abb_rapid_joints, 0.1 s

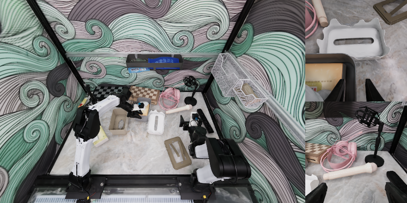R joints -3 90 11 74 -4 -1, 366 -308 141, 100 2 -9, 3 -100 1, 93. L joints -20 132 108 -56 44 75, 408 26 91, -12 -70 -70, -99 17 0, 33. Camera -58 -63 799, 65 0 -76, 0 -100 0
T_ROB_R: MoveAbsJ [-2.5,90.3,10.9,74.0,-3.7,-0.8], vmax, fine, tool0;
T_ROB_R: g_MoveTo 92.8;
T_ROB_L: MoveAbsJ [-20.5,131.6,108.1,-55.9,44.5,74.8], vmax, fine, tool0;
T_ROB_L: g_MoveTo 33.2;

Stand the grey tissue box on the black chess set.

T_ROB_L: MoveAbsJ [-20.6,131.4,107.1,-54.2,43.7,74.3], vmax, fine, tool0;
T_ROB_L: g_MoveTo 32.0;
